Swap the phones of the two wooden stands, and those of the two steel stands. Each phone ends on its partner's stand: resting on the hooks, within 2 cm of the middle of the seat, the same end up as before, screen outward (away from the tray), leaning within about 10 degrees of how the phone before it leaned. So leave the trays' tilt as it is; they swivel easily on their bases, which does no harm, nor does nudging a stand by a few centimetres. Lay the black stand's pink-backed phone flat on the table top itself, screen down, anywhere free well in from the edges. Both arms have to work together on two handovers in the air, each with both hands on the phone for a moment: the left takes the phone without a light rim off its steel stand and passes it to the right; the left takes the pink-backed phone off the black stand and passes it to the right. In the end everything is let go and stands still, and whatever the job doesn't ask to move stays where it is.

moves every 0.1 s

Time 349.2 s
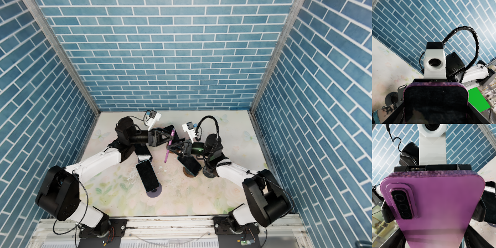C551 R486656345401492508500571570071 L491650352600500501501430429071

R500500500500500500493
hold
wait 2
L500499500500500500522
L500499500500500500522
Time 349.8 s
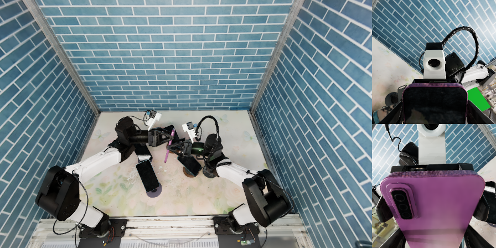C551 R486656345401492508500571570071 L491649353600499501501430428085

L500500500500500500515
L499503499
L499504499
L499504499
R510499496506496497490 L500504499
R520498493512493493490 L500504499
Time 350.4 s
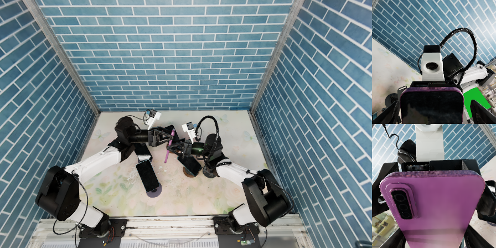C551 R487657345400494507500570571071 L491649353600499501500431428092

R531502499516492488490 L500504499
R537501505519493485490 L499504499
R529502502516493487490 L499504499
R526515503510494484490 L499503499
